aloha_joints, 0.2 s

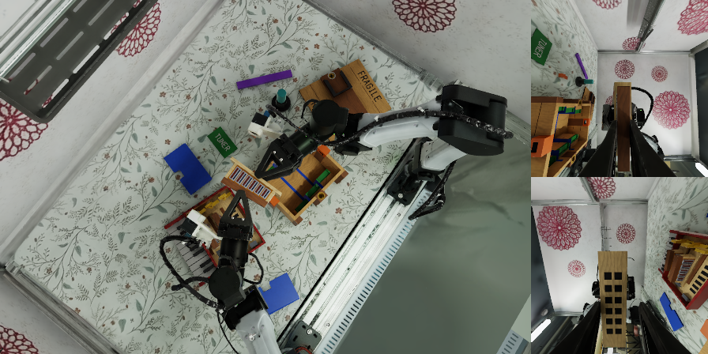R joints 25 94 40 52 -49 91, 314 -10 223, 26 97 -1, -2 -1 -100, 47. L joints -23 85 31 54 38 -91, 319 57 230, 48 -88 0, 1 1 100, 16. Camera 219 106 985, 11 -15 -98, -81 -59 0
[-0.395, 1.478, 0.534, 0.938, 0.663, -1.588, 0.17, 0.439, 1.647, 0.692, 0.912, -0.857, 1.589, 0.51]

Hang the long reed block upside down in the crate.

[-0.395, 1.478, 0.534, 0.938, 0.662, -1.588, 0.00, 0.442, 1.650, 0.721, 0.897, -0.845, 1.578, 0.51]
